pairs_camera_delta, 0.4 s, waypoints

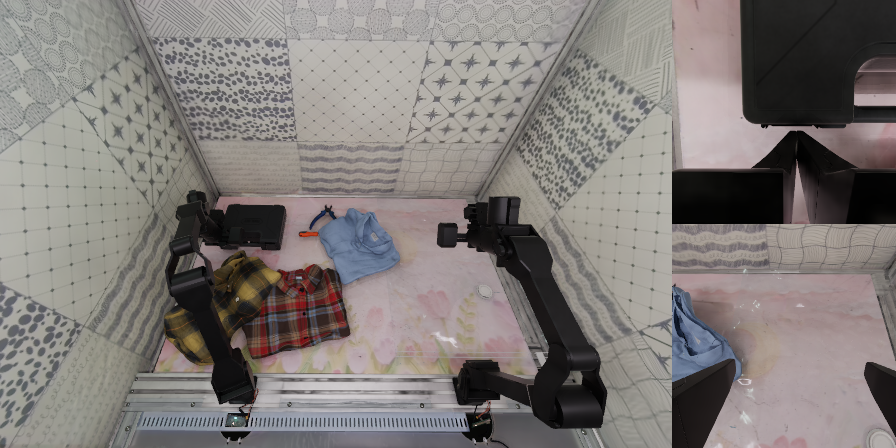R 351 20 760, -3 -13 99, 100 1 3, 86. L -406 70 975, -1 41 91, 100 2 0, 0. Camera 868, 1 -63 -78

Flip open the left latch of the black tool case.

R: position x=+0 y=+0 z=+0 | L: position x=-2 y=+5 z=+10 rotation rx=+0.1 ry=-0.6 rz=-0.6
